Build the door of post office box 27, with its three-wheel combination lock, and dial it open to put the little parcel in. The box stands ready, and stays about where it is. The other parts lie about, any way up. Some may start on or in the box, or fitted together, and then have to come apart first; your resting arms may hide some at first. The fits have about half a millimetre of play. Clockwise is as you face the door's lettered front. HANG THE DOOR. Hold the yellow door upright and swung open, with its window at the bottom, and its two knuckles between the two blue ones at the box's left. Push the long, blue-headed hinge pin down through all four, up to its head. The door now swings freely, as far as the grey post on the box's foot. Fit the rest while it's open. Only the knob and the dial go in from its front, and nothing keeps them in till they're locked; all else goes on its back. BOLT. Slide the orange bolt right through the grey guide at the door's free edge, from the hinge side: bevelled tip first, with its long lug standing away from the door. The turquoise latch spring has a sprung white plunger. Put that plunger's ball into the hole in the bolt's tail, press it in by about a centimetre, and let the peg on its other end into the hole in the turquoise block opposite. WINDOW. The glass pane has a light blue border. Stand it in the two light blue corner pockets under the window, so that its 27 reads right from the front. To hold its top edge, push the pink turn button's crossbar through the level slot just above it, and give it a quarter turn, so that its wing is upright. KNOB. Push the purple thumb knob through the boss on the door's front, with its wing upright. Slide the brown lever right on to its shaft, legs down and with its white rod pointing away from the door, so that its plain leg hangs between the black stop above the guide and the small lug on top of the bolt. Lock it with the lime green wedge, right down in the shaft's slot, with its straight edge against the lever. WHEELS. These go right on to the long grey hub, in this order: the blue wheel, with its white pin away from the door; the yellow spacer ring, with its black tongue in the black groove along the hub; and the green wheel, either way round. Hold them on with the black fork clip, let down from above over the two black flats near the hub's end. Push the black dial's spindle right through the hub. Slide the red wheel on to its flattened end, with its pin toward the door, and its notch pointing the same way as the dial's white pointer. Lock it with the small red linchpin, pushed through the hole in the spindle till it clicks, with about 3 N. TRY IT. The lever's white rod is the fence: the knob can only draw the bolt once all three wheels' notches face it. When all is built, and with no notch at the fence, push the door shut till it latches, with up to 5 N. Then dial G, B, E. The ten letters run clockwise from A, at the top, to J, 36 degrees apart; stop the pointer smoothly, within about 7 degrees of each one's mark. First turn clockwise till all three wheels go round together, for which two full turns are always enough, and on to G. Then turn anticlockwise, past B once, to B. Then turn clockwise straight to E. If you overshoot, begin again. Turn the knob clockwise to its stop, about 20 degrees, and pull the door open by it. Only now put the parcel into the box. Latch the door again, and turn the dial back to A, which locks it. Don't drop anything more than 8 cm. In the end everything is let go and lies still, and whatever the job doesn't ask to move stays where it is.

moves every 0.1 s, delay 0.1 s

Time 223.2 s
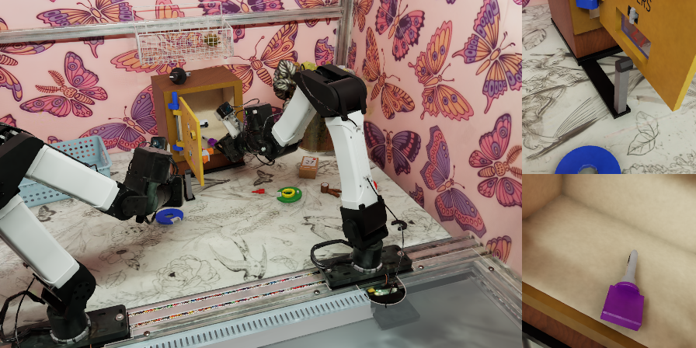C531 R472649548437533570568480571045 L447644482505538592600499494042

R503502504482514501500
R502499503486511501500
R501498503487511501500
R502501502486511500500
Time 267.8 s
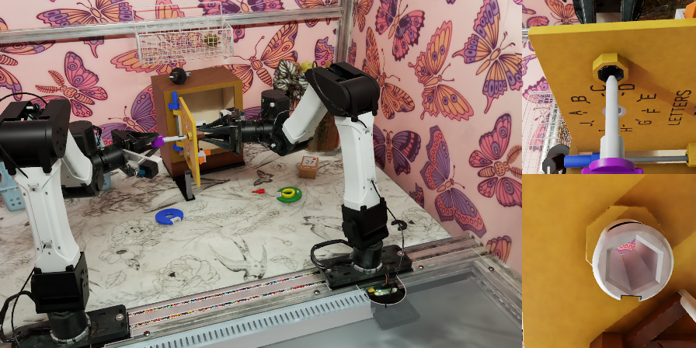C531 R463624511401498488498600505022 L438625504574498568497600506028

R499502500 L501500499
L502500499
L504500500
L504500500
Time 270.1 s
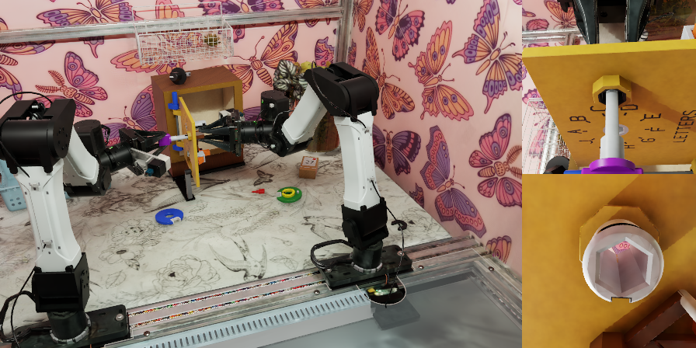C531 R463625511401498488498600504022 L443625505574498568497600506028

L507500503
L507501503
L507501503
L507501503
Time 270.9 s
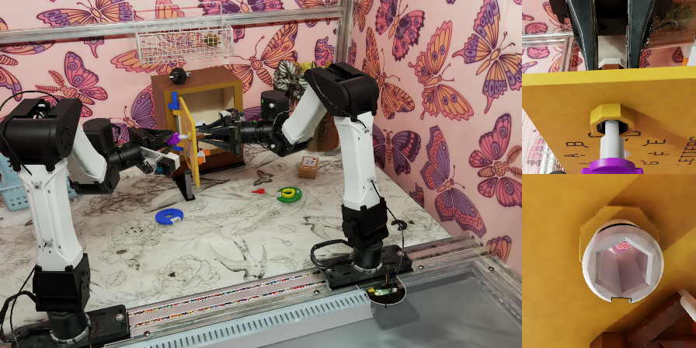C531 R463625511401498488498600504022 L448625507574498568497600506028

L506501502
L507500503
L508501503
L509501503
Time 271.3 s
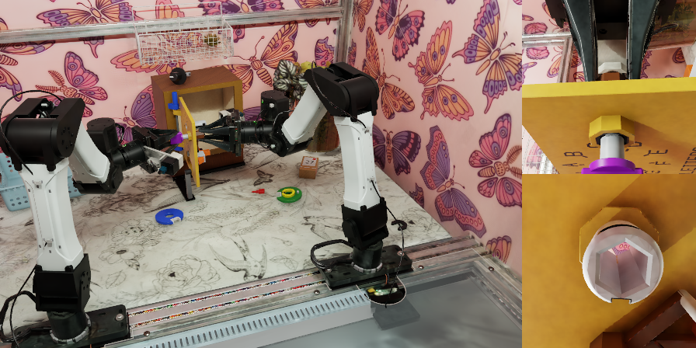C531 R463625511401498488498600504022 L449625508573498568497600506028

L510501503
R500500500 L500500500
R500500500 L500500500
hold
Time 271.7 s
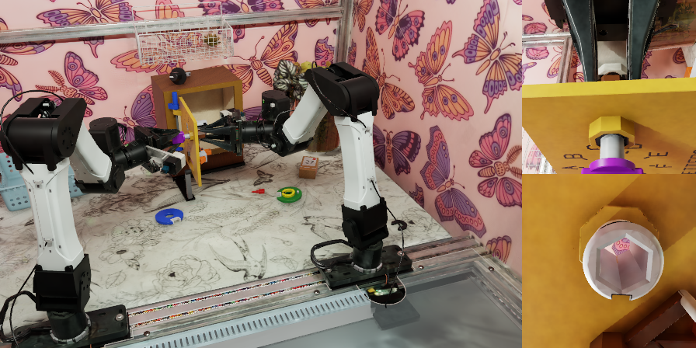C531 R463625511401498488498600504022 L450625508573498568497600506028

hold
L497500500
L494500499
L494500499
L494500497
L493500496
L494500496
L495500496
L498500497
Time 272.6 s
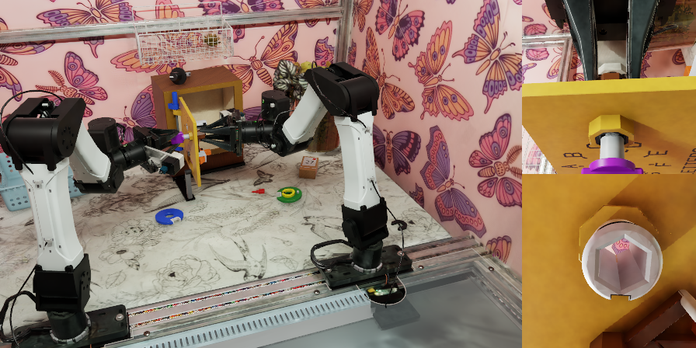C531 R463625511401498488498600504022 L450625508574498568497600506028

L501500497
L504500497
L505500499
L505500499
L507500499500501500500
L509500499
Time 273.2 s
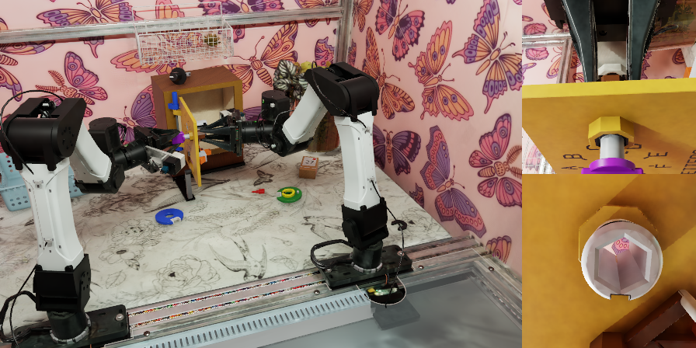C531 R463625511401498488498600504022 L450625508573498568497600506028

L509500499
L511500500
L513500501
L513500500
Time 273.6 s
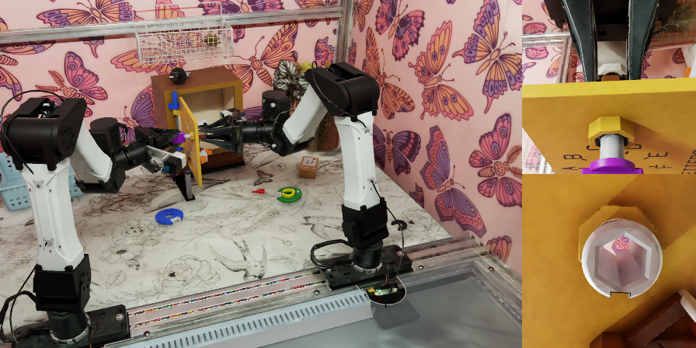C531 R464625511401498488498600504022 L451625508573498568497600506028

R498500499 L513500501
R497500499 L514500501500503500500
R500500500 L500500500500500500500
hold
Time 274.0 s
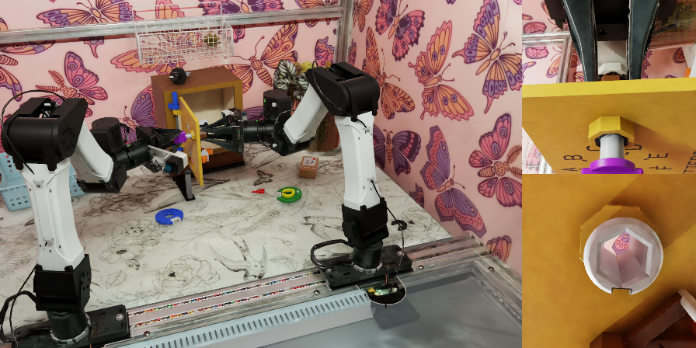C531 R464624512401498488498600504022 L451625509573498569497600506028

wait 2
R498500497500499500500 L501500498500501500500
R497500495 L503500497
R496500493500497500500 L505500496500503500500
R496500490500496500500 L507500495500504500500
R495500489500496500500 L509500493500505500500
R495500488500495500500 L511501492500506500500
R495500488500495500500 L513501491500507500500
R495500489500495500500 L513501490500507500500
R495500489500496500500 L513501490500507500500
R495500489500496500500 L513501490500507500500
R495500489500496500500 L513501490500507500500
R495500489500496500500 L513501490500507500500
R494500490500496500500 L513501492500507500500
R492500490500497500500 L513501493500506500500
R491500491 L513500495500505500500
R490500491 L512500496500504500500
R490500490 L512500498500503500500
R490500490 L512500499
R490500490 L512500498
R490500490 L512500499
R490500490 L512500499
R490500490 L512500498
R490500490 L512500498
R491500490 L512500499
R490500490 L512500499
R490500490 L512500498
R491500492500498500500 L508500498
R493500495500499500500 L504500497500502500500
R493500496500500500500 L500501495
R493500496 L496501494
R493500496 L496501494500501500500
R495500497 L495501493
R496500498 L493501493
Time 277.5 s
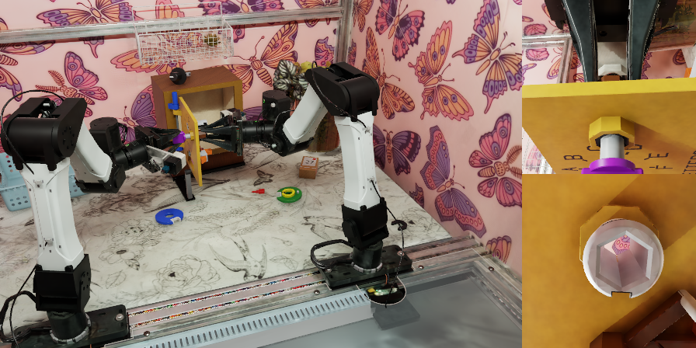C531 R464625511401498488498600504022 L451625508574498568497600506028

R496500498 L491501492
L492501492
L490501491500499500500
L489501490
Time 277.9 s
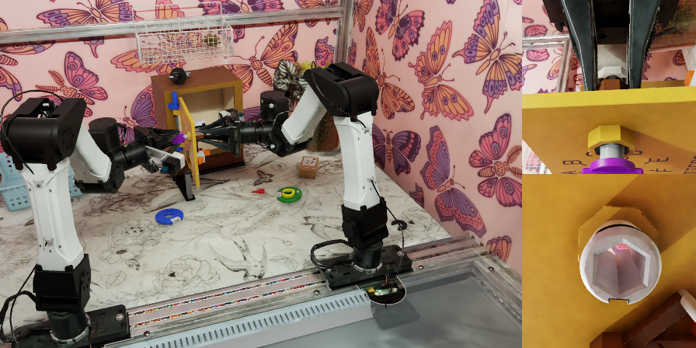C531 R463625511401498488498600504022 L450625508574498567497600506028

L490501490
L492501491
L494501492
L495501493
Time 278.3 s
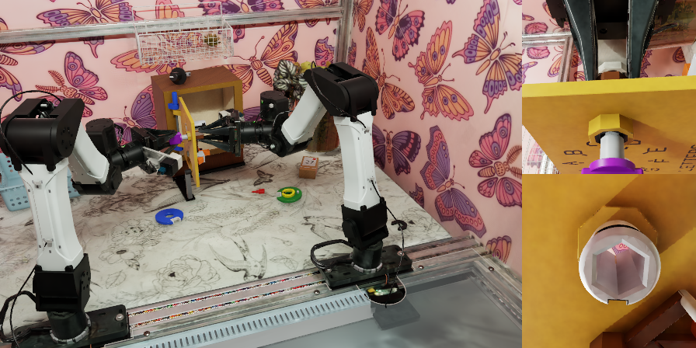C531 R463625511401498488498600504022 L449625507573498568497600507028

L495501493
L496501493
L499501495
L501501497
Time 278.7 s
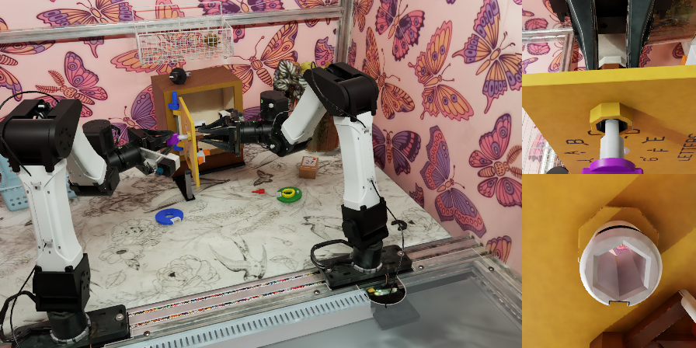C531 R462625511401498488498600504021 L447625506572498569497600507028

L503501497
L503501498
L503501498
L506501498
L509500499
L510500501
L512500502
L512500502
L514500503
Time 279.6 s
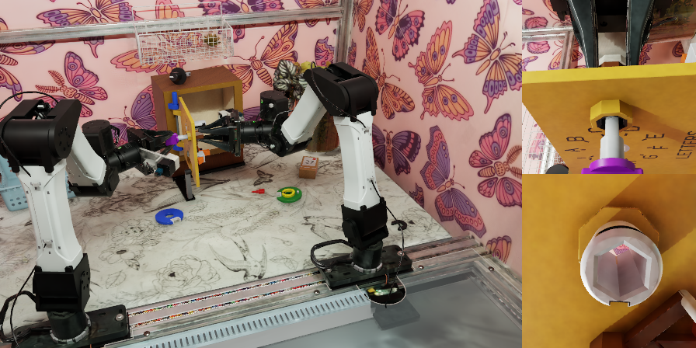C531 R463625511401498488498600504021 L447625506572498570497600507028

L516500504
L516500504
L517500505
L519500505
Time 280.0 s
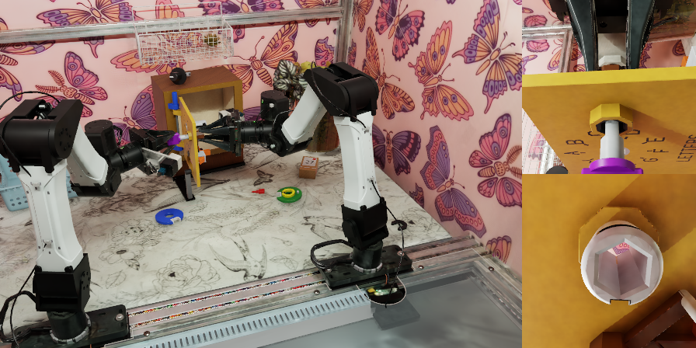C531 R463625511401498488498600504021 L448625507571498570497600506028

L519500505
L519500506
R500500500 L500500500500500500500
hold
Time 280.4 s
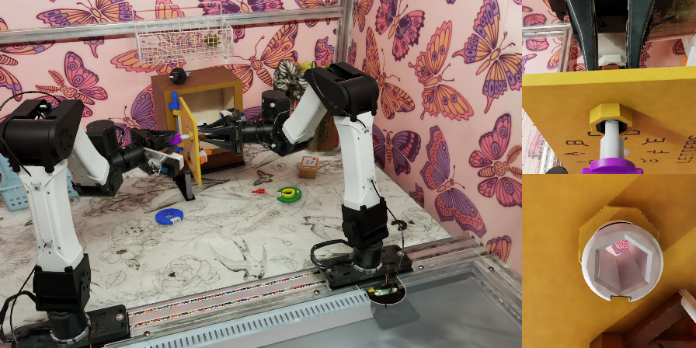C531 R463625511401498488498600504021 L448625507570498571497600506028

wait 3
L503500501
L505500501
L508500502
L510500503
L510500503
L513500504
L516500505
L516500505
L518500506
L520500506
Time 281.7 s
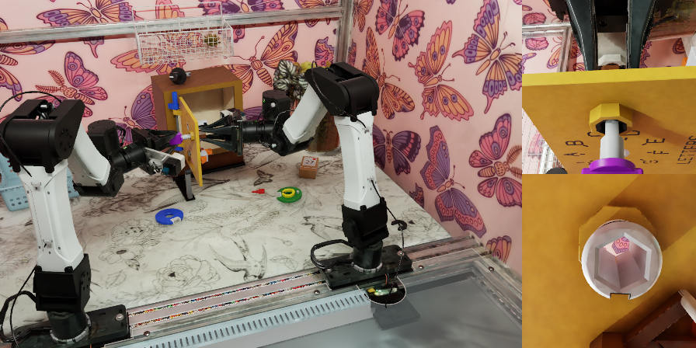C531 R464625512401498487498600504022 L449625507570498572497600506028

R498500499 L519500506
R497500498 L520499506
R497500498 L520499506
R497500498 L519499506
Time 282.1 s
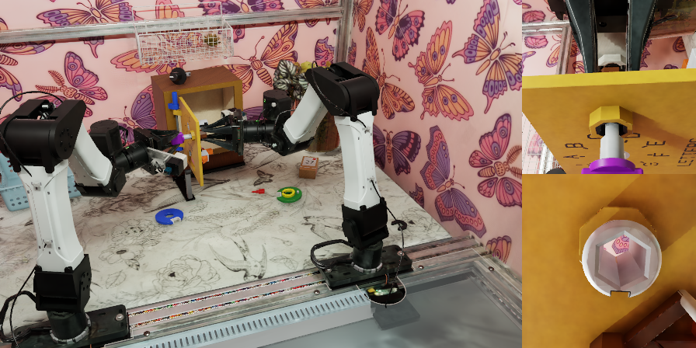C531 R464625512401498488498600504022 L450625507569498572496600506028

R496500498 L518499506
R496500498 L517500506
R496500497 L517500505
R496500497 L516499505
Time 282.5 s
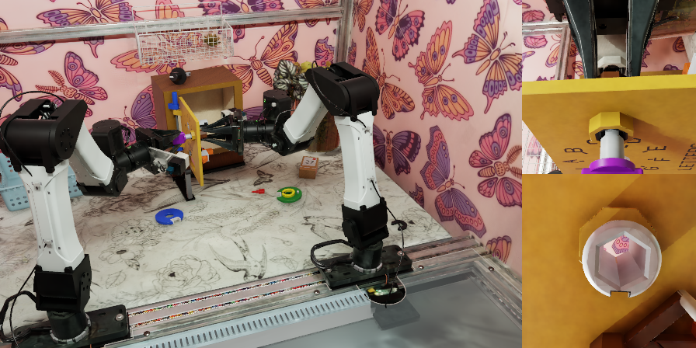C531 R464625512401498488498600504022 L451625508569498573496600506028

R497500497 L515499504
R496500498 L515500504
R496500498 L515500504
R495500496500500500509 L515499504
R494500495 L514500504
R494500495 L514500504
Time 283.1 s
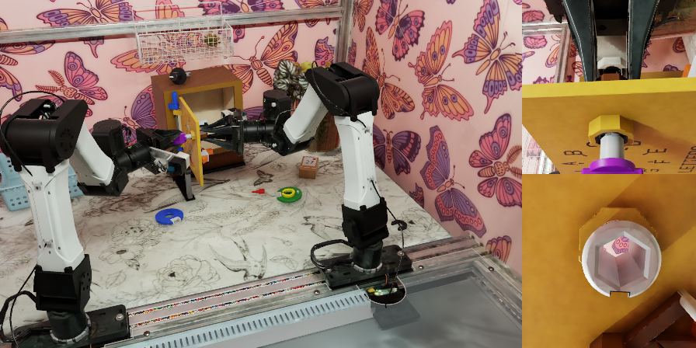C531 R464625512401498488498600504022 L451625508569498573496600506028

R494500494 L514499504
R494500494 L514499504
R493500494 L514500504
R493500494 L514500504
R493500494 L514499504
R493500494 L514500504
R493500494 L514500504
R494500494 L514499504
R494500494 L514499504
R494500494 L514500504
R494500494 L514500504
R494500494 L514500504
R494500494 L514499504
R494500494 L514500504
R494500494 L514500504
R494500494 L513499504504503501500
R494500494 L512499505507502503500
R494500494 L512499504512502505500
R494500494 L512498504516502507500
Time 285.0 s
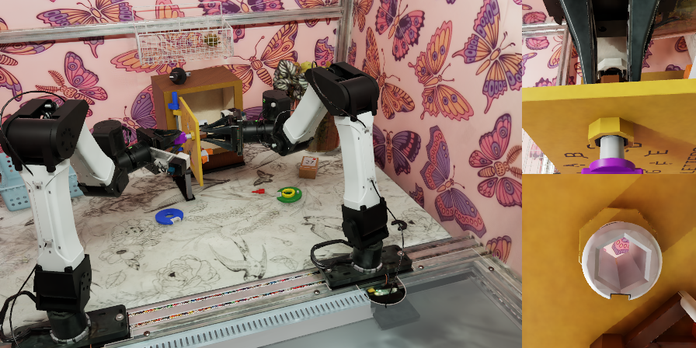C531 R464625512401498488498600504022 L451625508569497572495600508028

R494500494 L511498503517502507500
R494500494 L511498502517502507500
R494500493 L511498502513502506500
R494500493 L511498502509502504500
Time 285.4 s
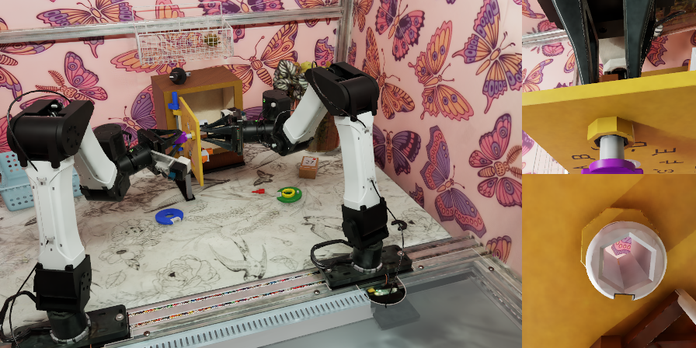C531 R464625512401498488498600506022 L452625508569492572491598520028

R494500493 L512498502503502502500
R494500493 L513498502499502500500
R494500493 L513498502493502497500
R494500493 L513498502487502495500
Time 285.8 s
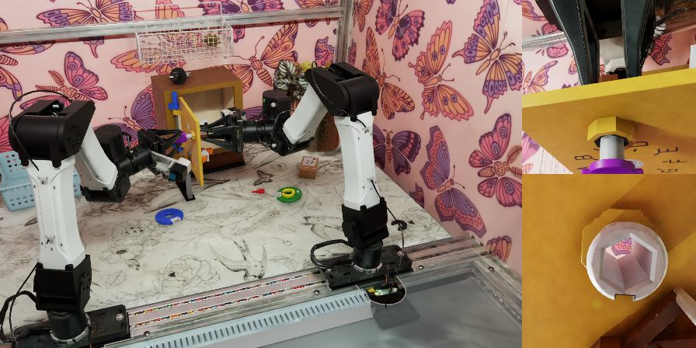C531 R464625512401498488498600506022 L452625508569491571490597522028

R494500493 L513499502482503493500
R496500495 L512499502479503492500
R498500495 L512499502481503492500
R499500496 L512499502483503492500
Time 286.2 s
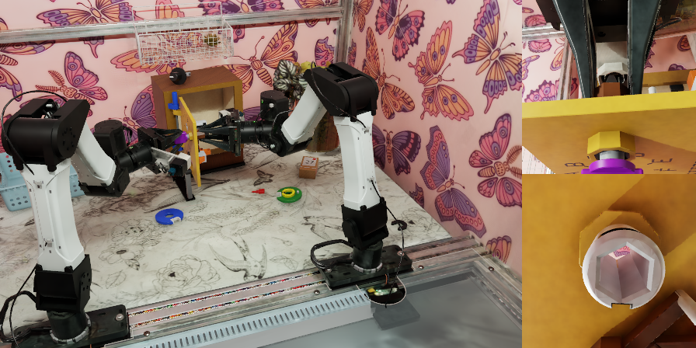C531 R462625511401498489498600505022 L452625508569498572495600507028

R500500496 L512498502488502494500
R500500496 L512498502492502496500
R500500496 L512498502499502499500
R500500496 L512498502504502501500
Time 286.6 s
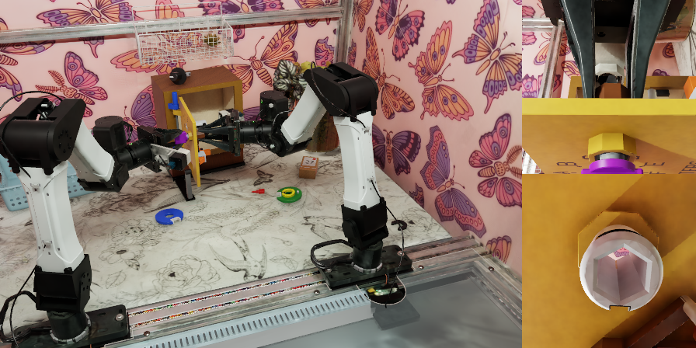C531 R462625511401498489498600504022 L452625508569502572499600498028

R500500496 L512498502508502502500
R500500496 L512498501511503504500
R500500496 L512498501510503503500
R500500496 L511498500507502502500
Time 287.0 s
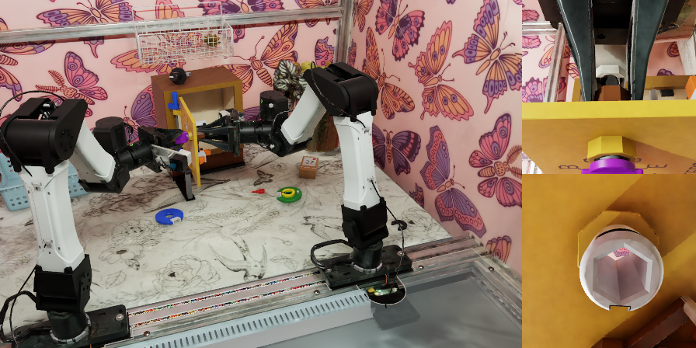C531 R462625511401498489498600504022 L452625509569500572497600503028

R501500496 L510499500505502501500
R501500497 L510499500503502501500
R501500497 L510499500503502500500
R501500498 L510499500503502500500
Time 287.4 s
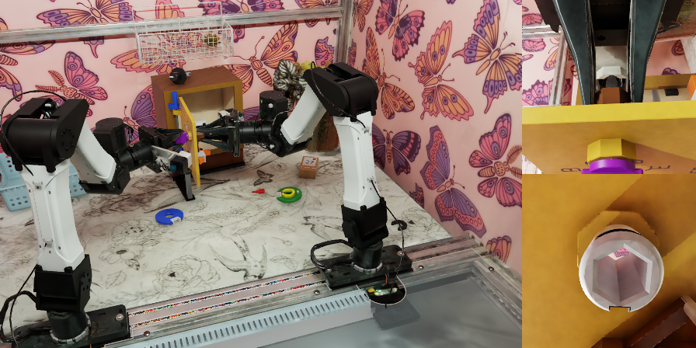C531 R462625511401498489498600504022 L452625509569499572496600506028

R501500498 L510499500502502500500
R501500498 L510499500
R501500498 L510499500
R501500498 L510499500
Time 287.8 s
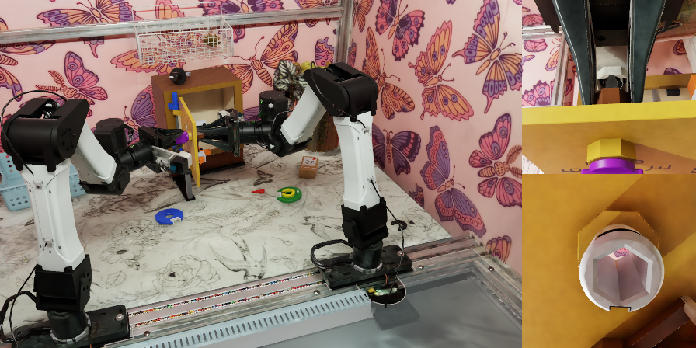C531 R462625511401498489498600504022 L452625509569498572496600507028

R501500498 L509499500
R501500498 L509499500
R501500500 L503499500501501500500
R502500502500501500500 L498500501500500500500
R502500502500501500520 L498500500500500500520
R502500502500501500520 L498500500500500500520
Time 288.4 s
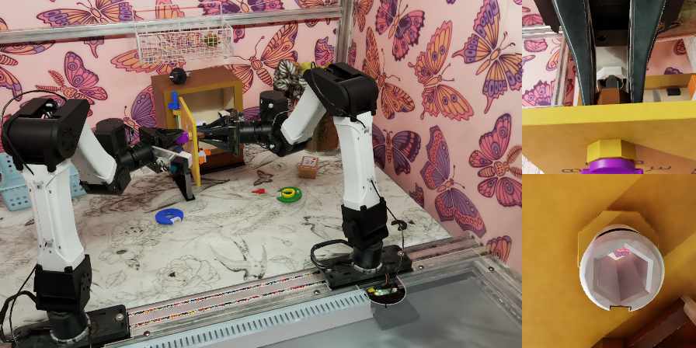C531 R462625511401498489498600504026 L453625509570498572496600507031

R503500503500501500512 L497500502500499500513
R504499505 L493500505500497500500
R504499505 L491500506500495500500
R504499504 L491500506500495500500
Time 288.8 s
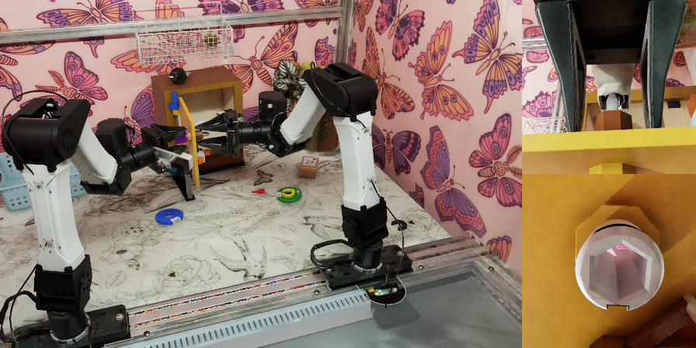C531 R462625510401499488498600504041 L454625507572498569496600507047

R503499503 L492500505500496500500
R502499502 L494500504500497499500
R504499502 L494500502
R505499501 L493500501
R511499502 L490502495
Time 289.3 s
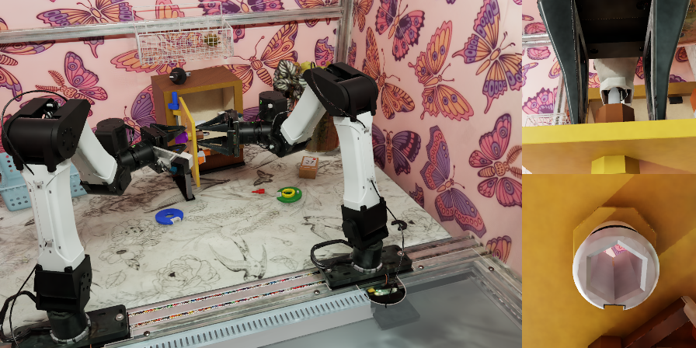C531 R462625511401499489499600503041 L453625508571497570496600508047

R516498501 L487502490
R523498502502499499500 L485501485
R526497501503498498500 L485494482
R526500499503496496495 L488490482502502500500
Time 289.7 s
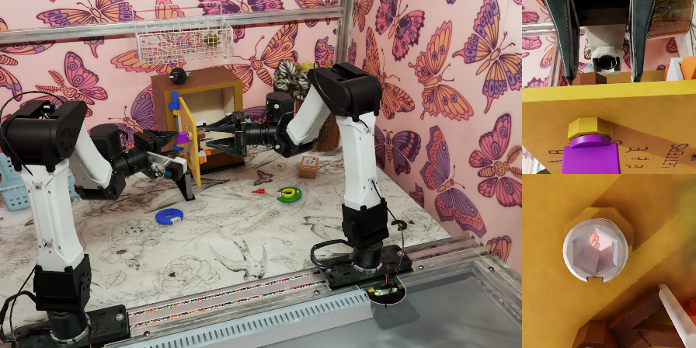C531 R467626512400500491500600502041 L449628506569500572495600505047

R524504497503495493495 L492491484
R521509495502494491495 L497493489
R519511494501494490495 L500496492
R517509495501494491495 L502497494
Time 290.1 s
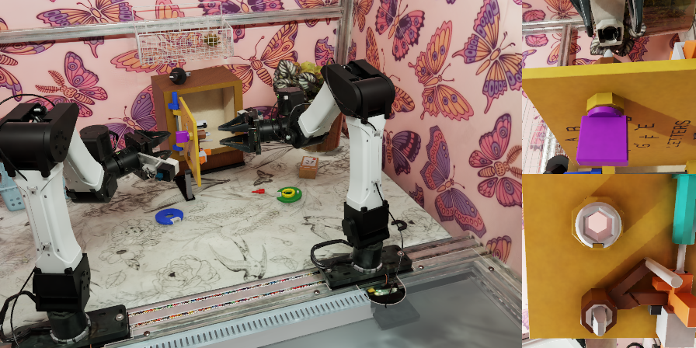C531 R475627513401507489506600505035 L446626503569498572496600506047

R516507496501494491495 L501497495
R516506495501494491495 L501496496
R516505494501494492495 L501496496
R517506493501495492495 L501496497
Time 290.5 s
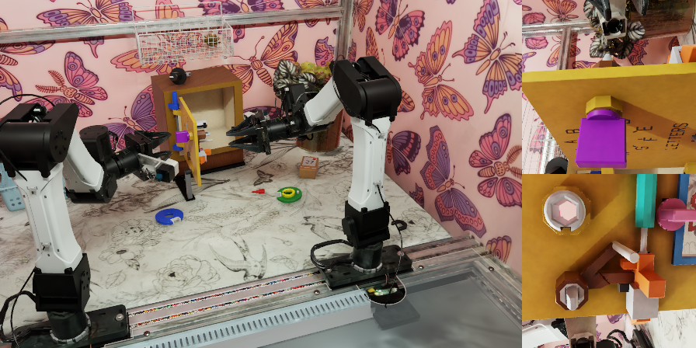C531 R480630514402517487516599506028 L446626502570498572496600507047

R517506493501495492495 L501499498
R518505493501495491500
R519505494501495490500 L500503500
R523509495501495488500 L499502500
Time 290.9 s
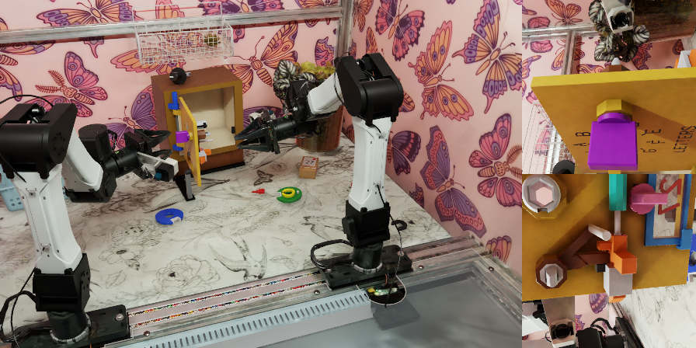C531 R486631513405526484525596510023 L446625501571498571496600507047

R526515495499495486500
R532522494498494482500
R536525493498494479500
R541526491498493476500
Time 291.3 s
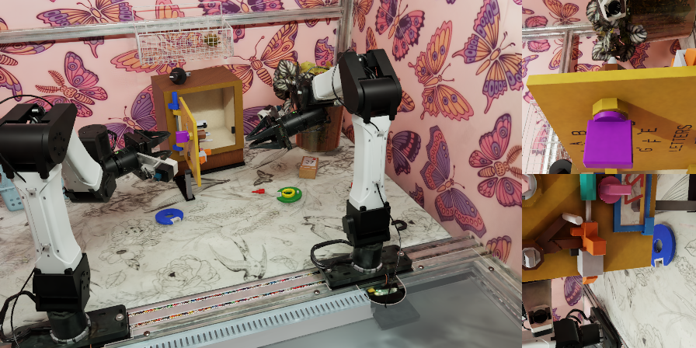C531 R493634515409538484536592513023 L446625501570498571496600507047

R544525489498491475500
R534520488497492480500
R535520488497492480500
R538521488497492479500
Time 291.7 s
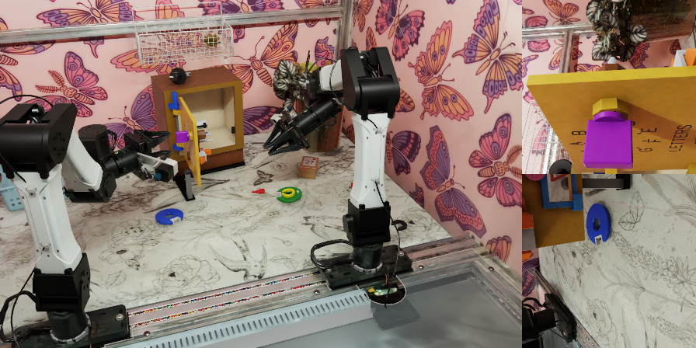C531 R505639514420557481554582518023 L446625501570498571496600507047

R533517492497493482500
R537518494497493480500
R539519493497493479500
R533516493496494482500
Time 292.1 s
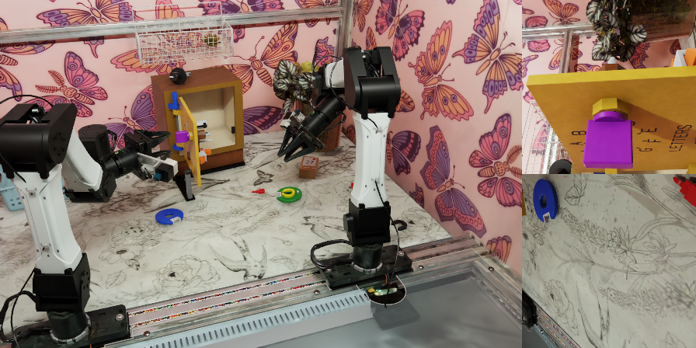C531 R515644514433571479567570523023 L446625501570498571496600507047

R537517493496494480500
R540518494496493478500
R534515494496495482500
R538516494497495480500
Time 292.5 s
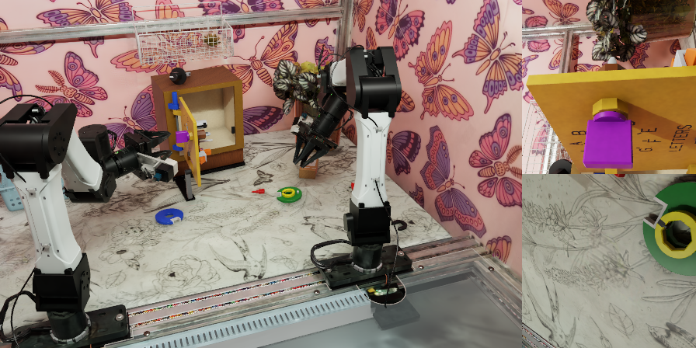C531 R527650514451584477579554528023 L446625501570498571496600507047

R541517494497494479500
R535515493496495482500
R538516492496495480500
R541518492496494478500
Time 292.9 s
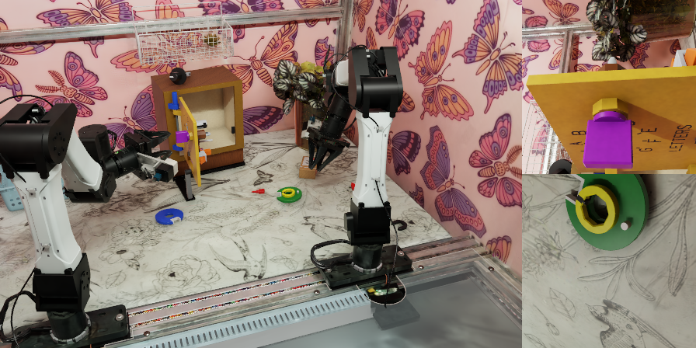C531 R536653514465591479586540532023 L446625501570498571496600507047

R535517491495495481500
R537518492496495481500
R536518494496495482500
R535518494497495482500
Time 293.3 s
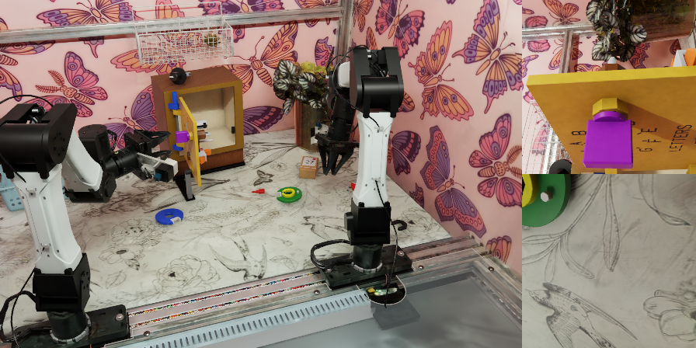C531 R547657514486597478590522537023 L446625501570498571496600507047

R526513495496496486500
R522512495496497488500
R520510495496498490500
R519511494496498490500
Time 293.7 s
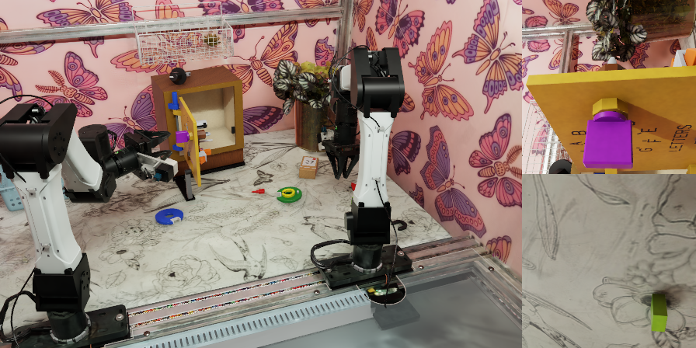C531 R554659514497598479591511540022 L446625501570498571496600507047

R517511493496498491500
R515510494496498492500
R512508494496499494500
R511507495496499494500
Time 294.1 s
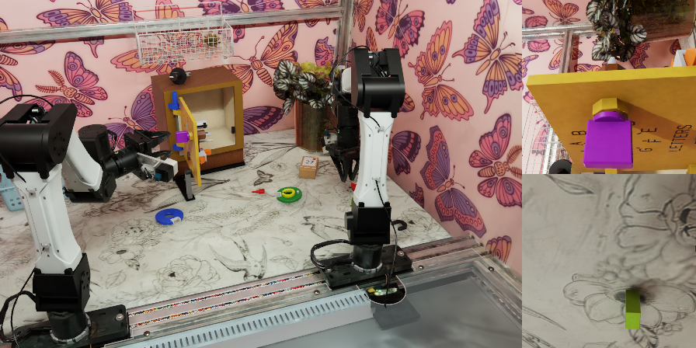C531 R558661514504598480591504541022 L446625501570498571496600507047

R511507494495499494500
R511508493495499494500
R509507492495499496500
R506507492495499497500
